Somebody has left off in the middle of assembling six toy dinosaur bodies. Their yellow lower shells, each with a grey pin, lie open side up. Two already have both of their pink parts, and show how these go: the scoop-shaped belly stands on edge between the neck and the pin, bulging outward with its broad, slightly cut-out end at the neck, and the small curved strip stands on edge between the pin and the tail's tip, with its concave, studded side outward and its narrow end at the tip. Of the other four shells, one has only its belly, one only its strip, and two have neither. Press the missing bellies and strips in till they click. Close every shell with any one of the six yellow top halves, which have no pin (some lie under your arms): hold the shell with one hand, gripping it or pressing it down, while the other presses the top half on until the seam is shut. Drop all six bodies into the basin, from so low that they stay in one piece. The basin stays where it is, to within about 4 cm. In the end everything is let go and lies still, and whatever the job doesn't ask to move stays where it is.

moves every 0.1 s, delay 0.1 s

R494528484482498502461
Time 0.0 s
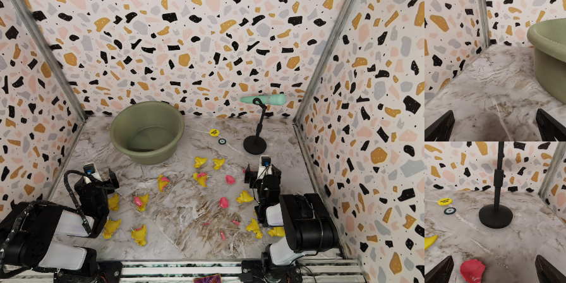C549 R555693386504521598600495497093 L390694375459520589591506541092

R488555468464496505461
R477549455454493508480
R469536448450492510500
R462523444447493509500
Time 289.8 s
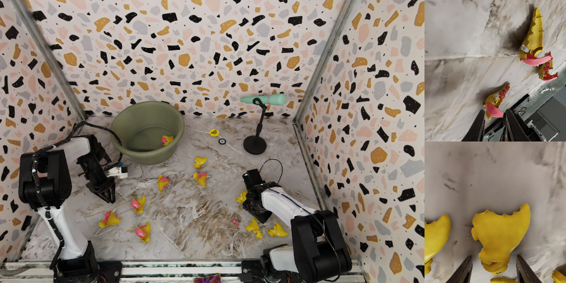C549 R551718345515597519573502432049 L408707348533583455578449464023

hold
L503505506508501499500
L506510510515501498500
L510513504518502498500
L514511497520503498500
L512511498517502498500
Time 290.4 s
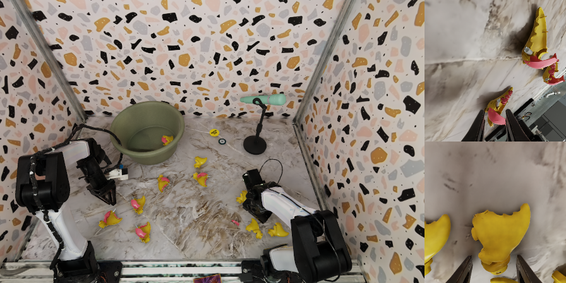C549 R551718345515597519573502432049 L408709347533585459578451461023

L510512500513502498500
L507513504509501498500
L506513502507501498500
L506509501506501498500
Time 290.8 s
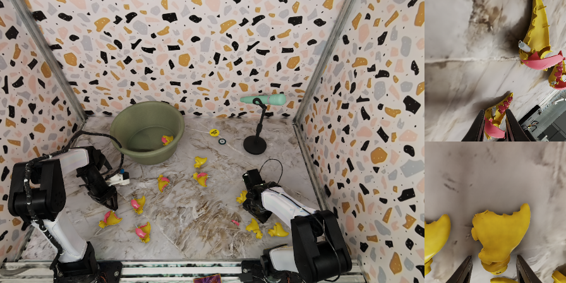C549 R551718345515597519573502432049 L410712344533588466577454455023

L506507501505501498500
L505503503505500499500
L505502505505500499500
L505501505505500499500
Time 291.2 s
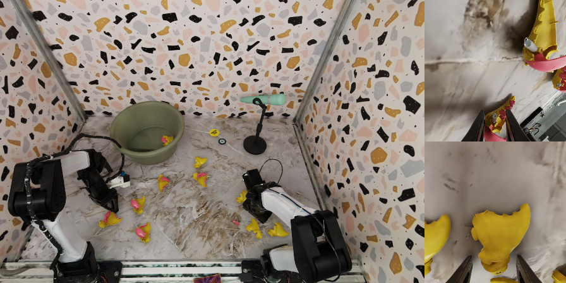C549 R551718345515597519573502432049 L411714342533588466576454455023

L505501504505500499500
L504501504505500498500
L504501504505500498500
L504500504504500499500
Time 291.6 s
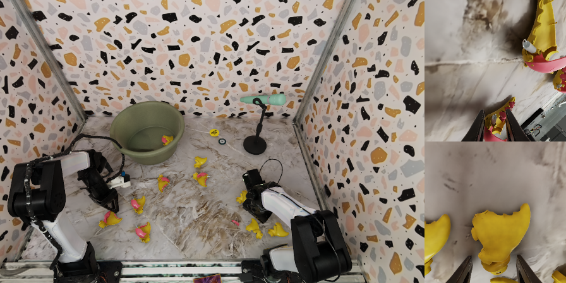C549 R551718345515597519573502432049 L411714343533589468576455454023

L503500504
L502500502
hold
hold
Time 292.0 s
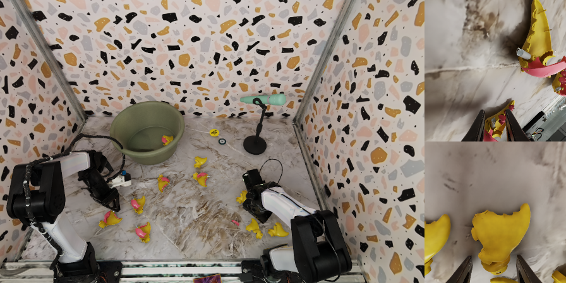C549 R551718345515597519573502432049 L412714344534589470576455452023

hold
hold
R500499500500501499460 L499500499499500500478
R500499500500501499460 L499500499499500500478
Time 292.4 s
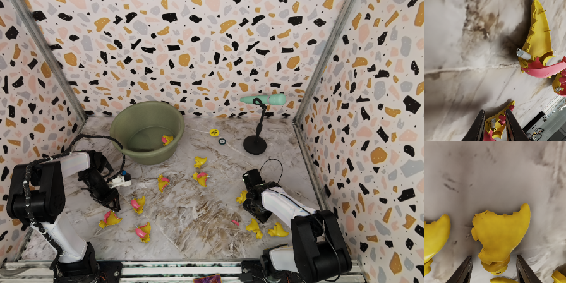C549 R551718345515597519573502432040 L412714344534589470576455452015

R500500500500500499469 L499500499499500500492
R500499500500500499470
R501499500500500499470
hold
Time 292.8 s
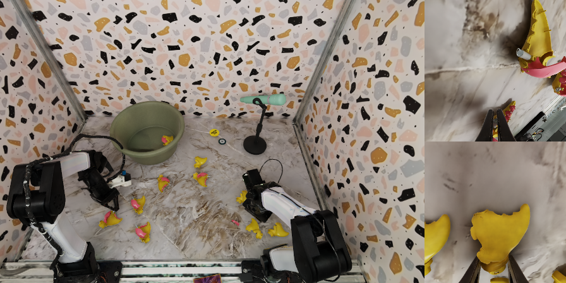C549 R551718345515597519573502432031 L412714344534589470576455452004

R502497496498501499490 L501495497498499500497
R503494492496501499490 L501491494496498500497
R499486494498502500490 L504484498497493501497
R495478498500503502490 L506477504500488502497
R476472506506499505490 L523472509503481505497
R458470511509495508490 L540471509505477507497
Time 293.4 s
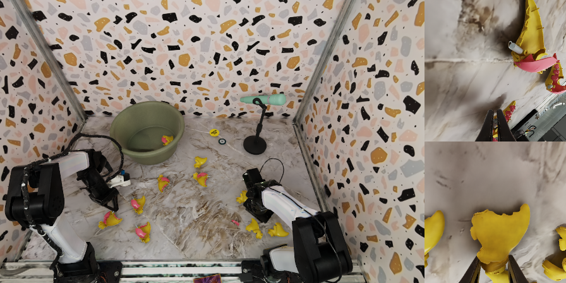C549 R550715343516597517572500430031 L413711343534589471579456458004

R433474508509488511490 L565476511505475505497
R419477505509484513490 L580483514505472503497
R409479503507482516490 L586494523503472499497
R406480503506482517490 L587500533501471497497
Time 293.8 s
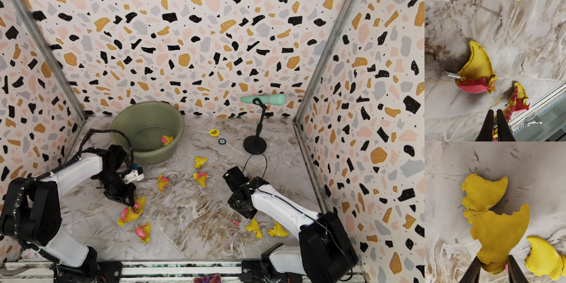C549 R530708345505596527582511444031 L434703343532593481587463467004

R404479505505482518490 L585504547501472494497
R401477506505480520490 L585507558501474493497
R406479507504482519490 L579511560501479492497
R410481508504483519490 L575513560502483492497
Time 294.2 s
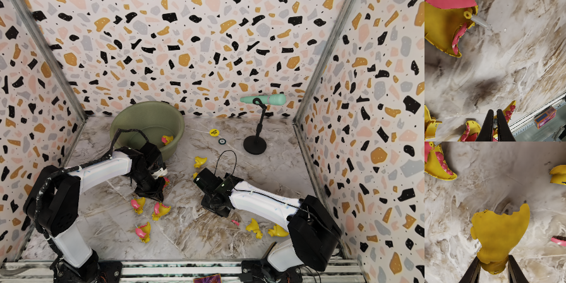C549 R502704345487595529590524464031 L459706352537592485591461485004

R430492510503488515490 L556516548502487493497
R447500511502491512490 L539518536503491495497
R468504510502495508490 L521515521502494496497
R477503508502496506490 L512512515502496497497
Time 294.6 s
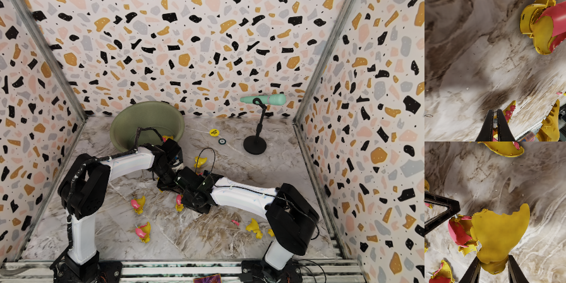C549 R485705347476593527591531473031 L475712362541590487591458495004

R482496506502496506490 L509506513503497497497
R484493505502496506490 L508504512503498497497
R485491504503496506490 L507503511503498498497
R485490504503496506490 L507504510502499498497
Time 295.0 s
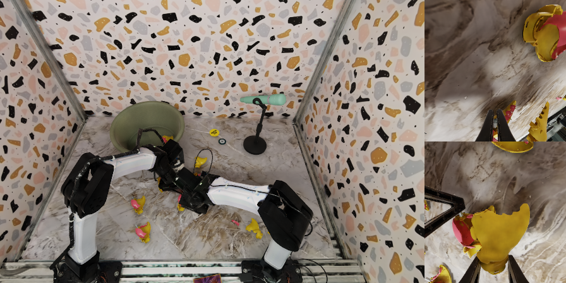C549 R483707347475593526591531473031 L476713363542590488590457496004

R486490504503497506490 L506504509502499498497
R487491503502497505490 L506504509502499498497
R488491503502497505490 L506502509503499498497
R491493502502497504490 L505499508503499498497
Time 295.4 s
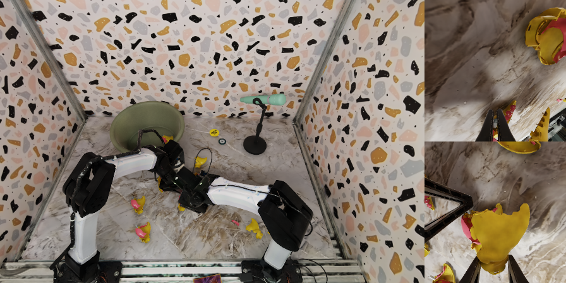C549 R482706348473592527590534474031 L476715364543590488590457497004

R495496501 L503499506
R498498499 L502499504
L500499502
hold
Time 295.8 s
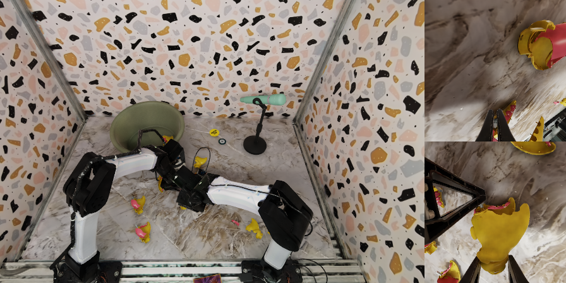C549 R479705349470591527590537477031 L478714366544589490589455497004

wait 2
R497498502502498504490
R493496504503496508490
R497501503503496508490
R502507501502497507490
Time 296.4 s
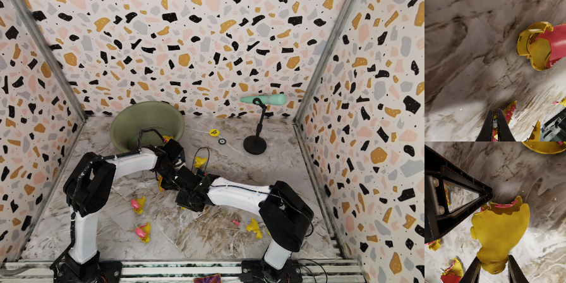C549 R478705349465590528589541480031 L478714366544589490589455497004

R504509502501498504490
R504509503500499502490
R502504504
R503504503
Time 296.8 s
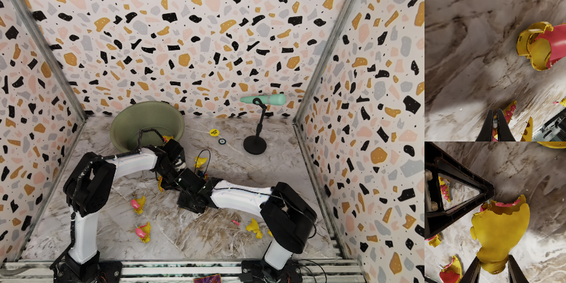C549 R477706348461588527588545483031 L478714366544589490589455497004

R505505502
R505506502
R506506502
R505505502
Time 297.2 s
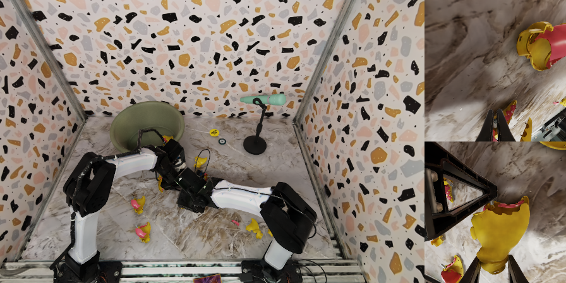C549 R477706349460587527588545484031 L478714366544589490589455497004

R503504501
R501502500
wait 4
R499502500
R498503501
R497505501
R496508501
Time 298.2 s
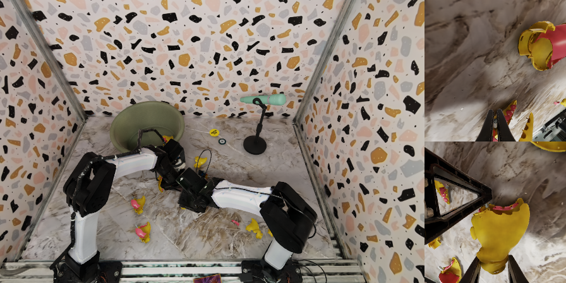C549 R478707349460588527588545483031 L477714366544589490590456497004

R495510502499499499490
R494511502
R494513501499498499490
R494513501
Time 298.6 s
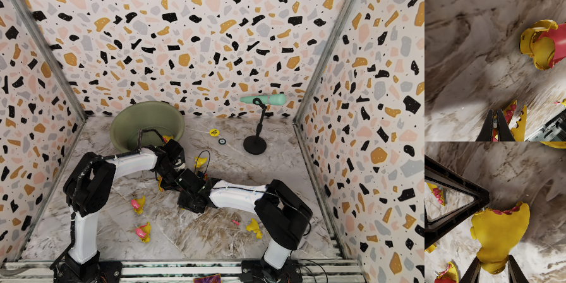C549 R477710350461588527588544483031 L477715366543590490590456497004

R495514499498498498490 L502499500
R496516498497499498490 L503499499
R497515497496499497490 L504499499
R499513496496500497490 L504499498
